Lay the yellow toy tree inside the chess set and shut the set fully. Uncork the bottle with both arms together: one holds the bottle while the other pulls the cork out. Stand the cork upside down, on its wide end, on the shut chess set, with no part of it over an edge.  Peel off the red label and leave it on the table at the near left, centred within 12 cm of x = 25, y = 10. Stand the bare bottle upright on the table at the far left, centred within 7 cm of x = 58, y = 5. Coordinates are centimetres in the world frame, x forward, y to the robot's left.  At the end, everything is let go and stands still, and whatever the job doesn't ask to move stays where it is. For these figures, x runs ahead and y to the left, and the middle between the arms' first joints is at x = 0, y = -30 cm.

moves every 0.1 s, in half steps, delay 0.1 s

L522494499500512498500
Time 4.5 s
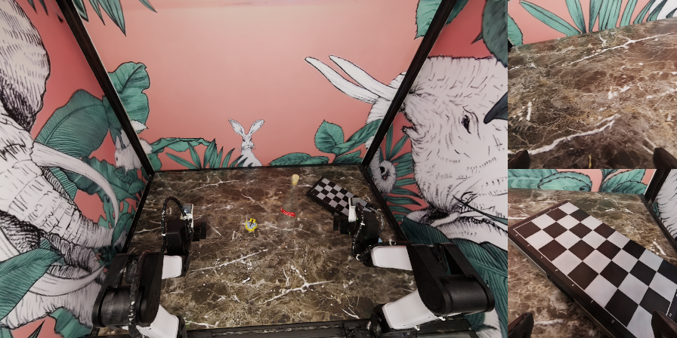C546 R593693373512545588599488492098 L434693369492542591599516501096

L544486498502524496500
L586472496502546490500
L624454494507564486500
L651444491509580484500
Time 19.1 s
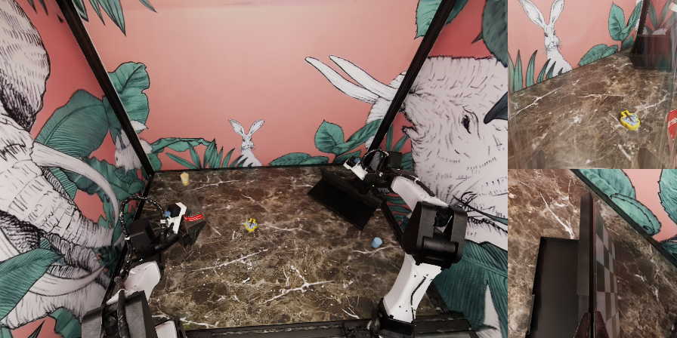C546 R597676402459569560568479570005 L449667354562518576578499437073

R494506490494500504500
R498504496
R500504498
hold
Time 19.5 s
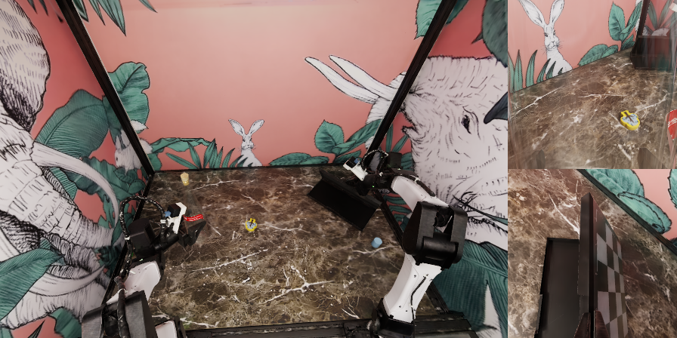C546 R596676400457570557568484571005 L449667354562518576578499437073

R504502500
R504502502
R504502502
hold
R504502502
R502502502
R502502502
R506500504
R510498506
R517492515498500500500
R523486525
R530482534498500502500
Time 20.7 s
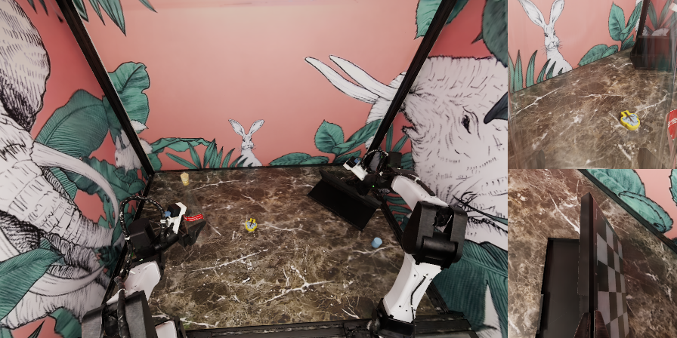C546 R596676401456570556569486571005 L449667354562518576578499437073

R538480540500500500500
R544480542500500498500
R548482544502498498500
R546486542
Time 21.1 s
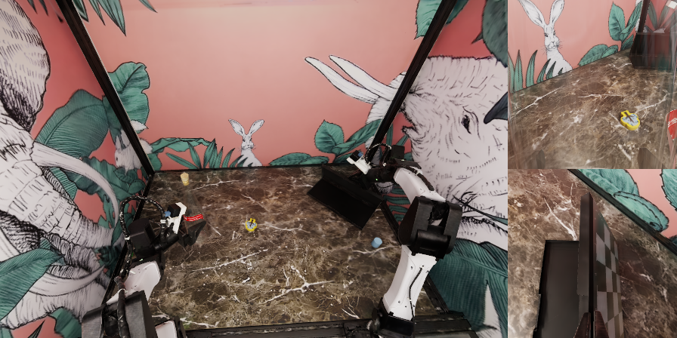C546 R600674406454571553570492571004 L449667354562518576578499437073

R542490536502498496500
R533496528
R527500521502498494500
R519502513502498494500
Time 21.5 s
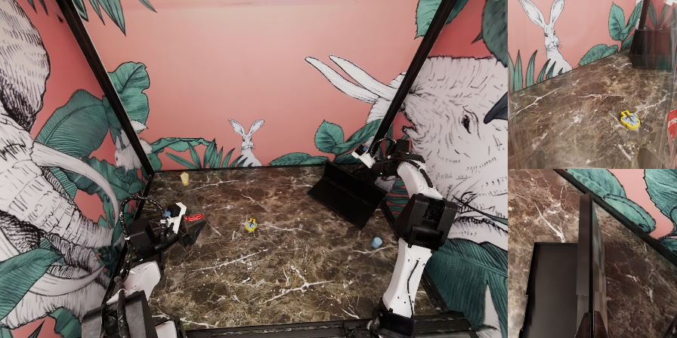C546 R605672411453570553570494571004 L449667354562518576578499437073

R515502511504498494500
R514502509504498494500
R514502509504498494500
R514502509504498494500
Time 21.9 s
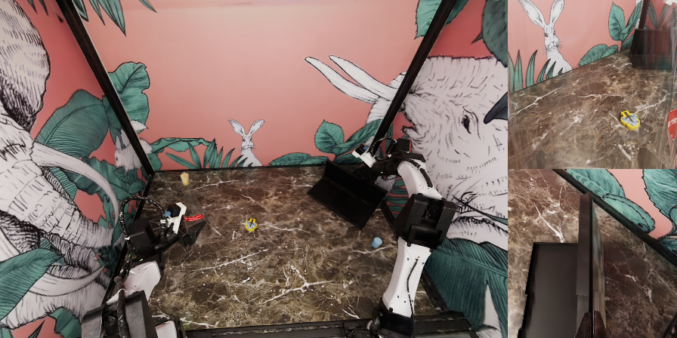C546 R605672411452571552570494571004 L449667354562518576578499437073

R514502509504498494500
R512502507504498494500
R510504504504498494500
R508504502502500496506
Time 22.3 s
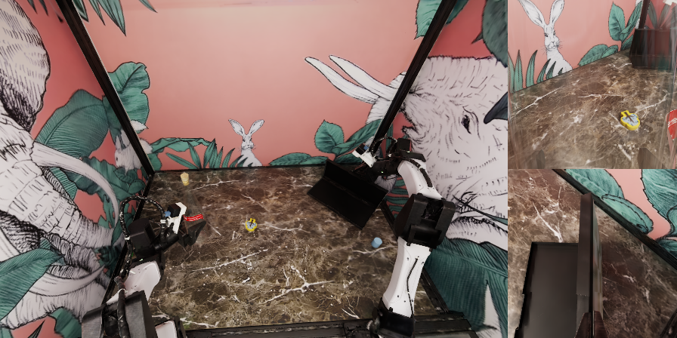C546 R606672412452570553569493572004 L449667354562518576578499437073

R508504502
R508504502
R506504502
R506504500
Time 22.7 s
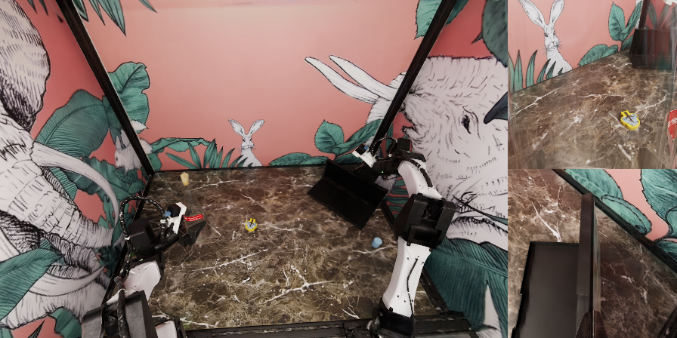C546 R606671412453570553569492572003 L449667354562518576578499437073

R504504500
R504504498
R502504498
R502504498
R502504498
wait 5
R502502500498500502490
hold
R506502504494500504498
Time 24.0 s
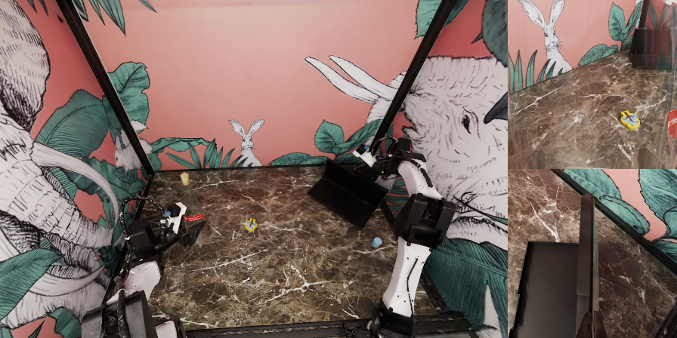C546 R607671413453570554569491572003 L449667354562518576578499437073

R508502506492500508498
R508502506492500508498
R504502502492498506498
R498502498494498504498
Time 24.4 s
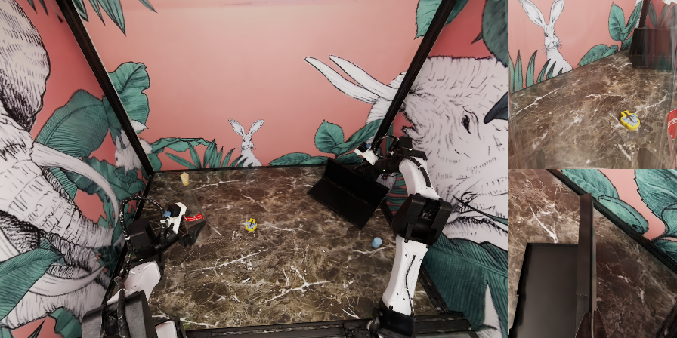C546 R609671415451570552569495572003 L449667354562518576578499437073

R496502496
R494502494498498500514
R494502494498498500511
R494502494498498500508
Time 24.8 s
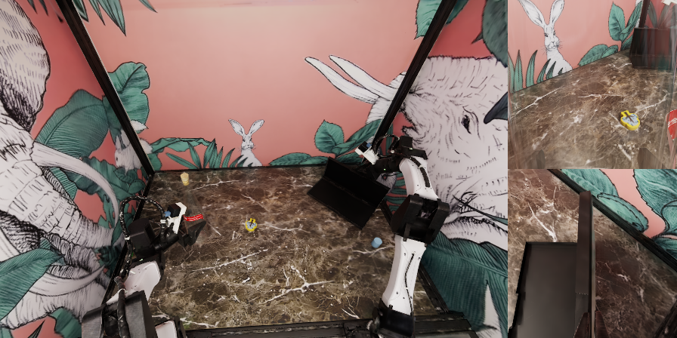C546 R610672415451571551570496572009 L449667354562518576578499437073

R490502494
R490502494
R490502494
R492480496502500498500
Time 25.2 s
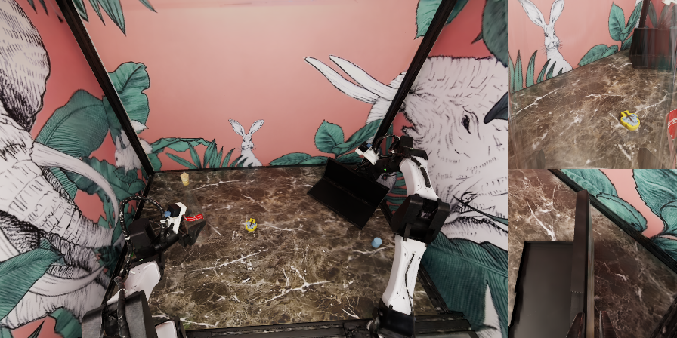C546 R610672415451571552569495572014 L449667354562518576578499437073

R492460496506500492500
R490438494511500487500
R489416489515500483500
R464416464513494481508
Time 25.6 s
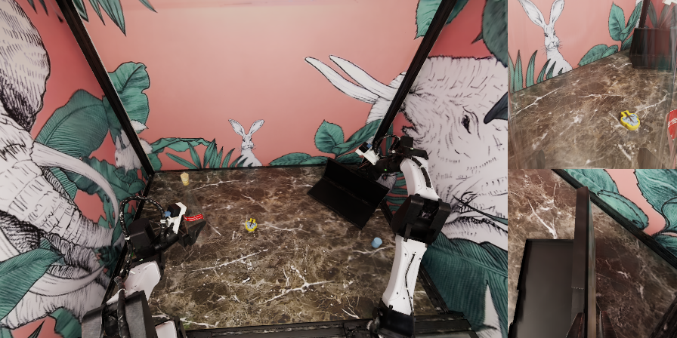C546 R610672414453573550570495571014 L449667354562518576578499437073

R431416443513488483508
R400416423511482483515
R388416418513478483511
R387424426513478483515
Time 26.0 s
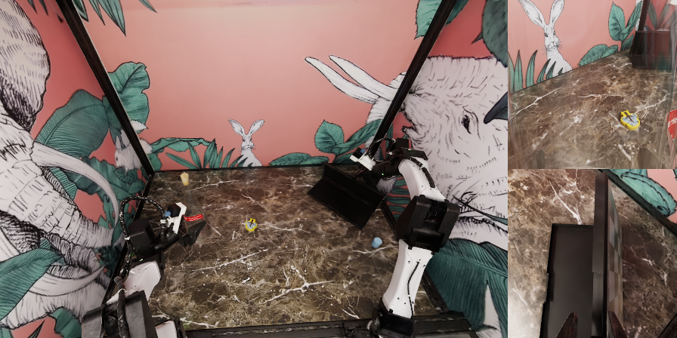C546 R601670400457580542566497575028 L449667354562518576578499437073

R391440431513480485510
R378464446511482485512
R364484459509484486507
R347494475509488488510
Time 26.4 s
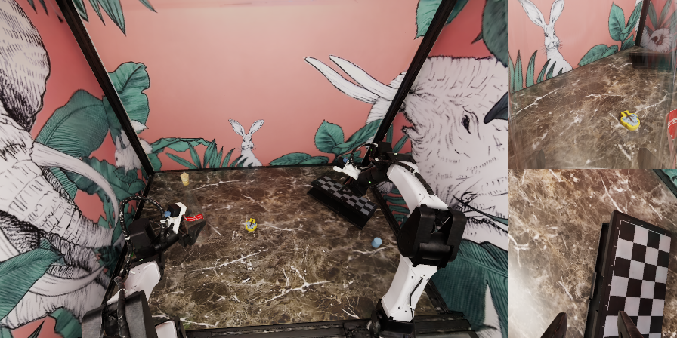C546 R582669385459586531555496583044 L449667354562518576578499437073

R343502484510490490507
R344502490510494492511
R344500494512496495508
R340500498512498497511
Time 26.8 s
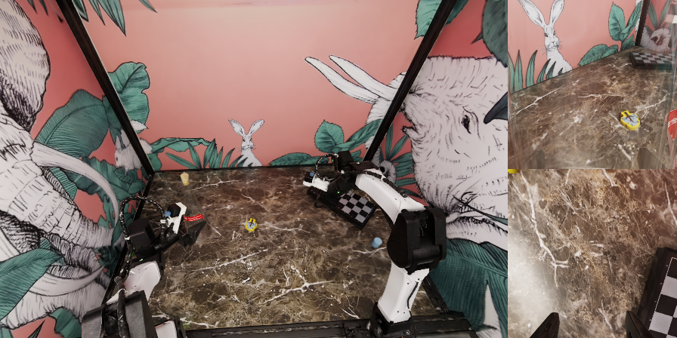C546 R556678377464591520545498589057 L449667354562518576578499437073

R336514496508498498507
R334530494502498498510
R332530496500498500507
R328518500504498502511
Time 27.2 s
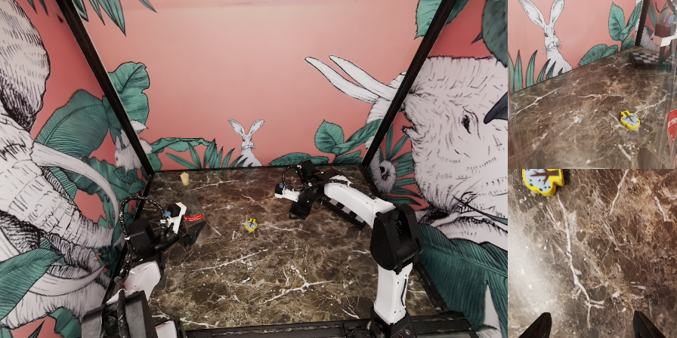C546 R532687370470595513538499593070 L449667354562518576578499437073

R324512495504498504507
R342510494502498504508
R362514493500500504505
R408518502502502506500
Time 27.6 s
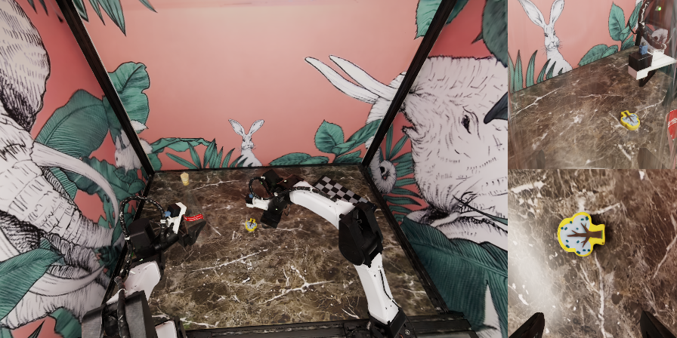C546 R507696367474596508532500595081 L449667354562518576578499437073

R437522509504504508500
R461504514506506510500
R465486518507504512500
R465474520509504514500
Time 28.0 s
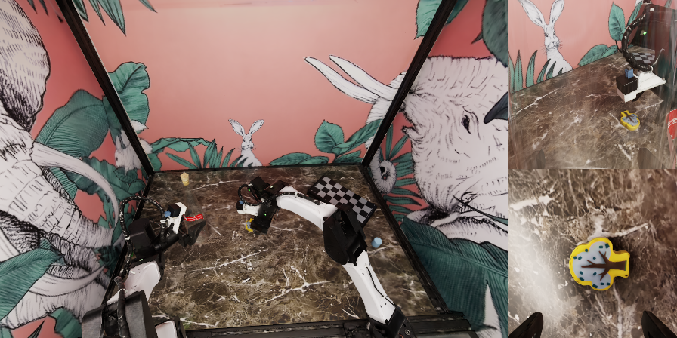C546 R501703365478597505533502595082 L449667354562518576578499437073

R465470520509502516500
R465470520509502516500
R463470518509502516500
R467472516509502514500
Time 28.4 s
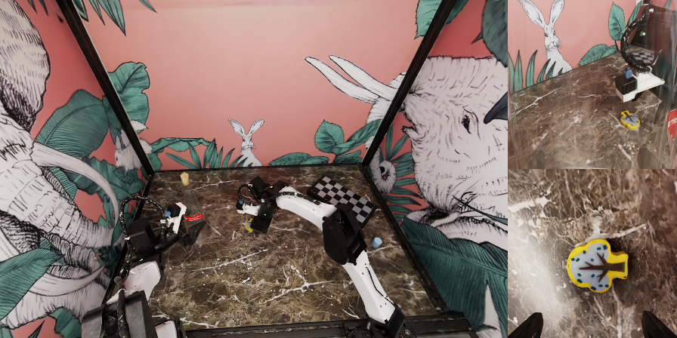C546 R501703366477597506533502594082 L449667354562518576578499437073

R473478511505500512500
R482486501504498508500
R488490497
R494494496
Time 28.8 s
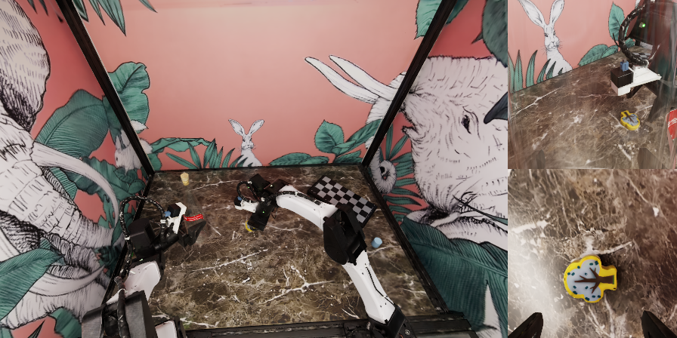C546 R498700368472595510534500594082 L449667354562518576578499437073

R498496496
R502496498
R504496498
R504496498
R504496498
R504496498
R504496498
R502496498
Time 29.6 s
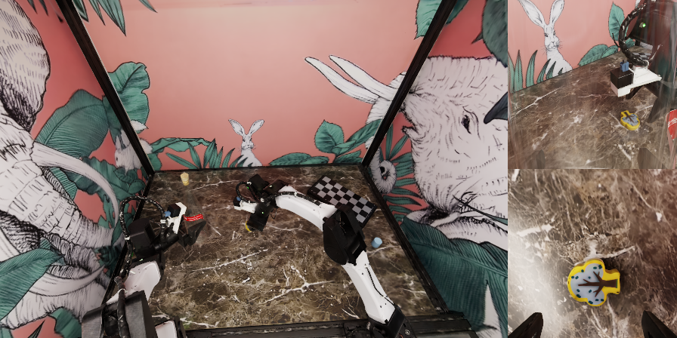C546 R497700368471595510534501594082 L449667354562518576578499437073

R502494500
R502492502
R500494500
R518478505506502498496
R536462510510502498500
R569436519520504497488
